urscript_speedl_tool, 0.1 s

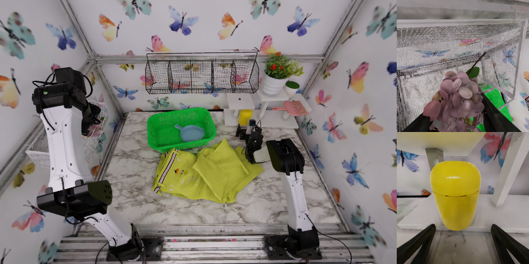R 301 767 671, 4 8 100, 100 -2 -4, 95. L -413 445 406, -45 81 37, 26 -28 93, 61. Camera 798, 0 77 63, 100 0 0

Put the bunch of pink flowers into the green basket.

speedl(in_tool([0.061, 0.040, -0.114, -0.29, -0.03, 0.37]), a=5) # right
rq_move(1) # right
speedl(in_tool([0.043, 0.011, -0.073, -0.10, 0.25, -0.05]), a=5) # left
rq_move(102) # left
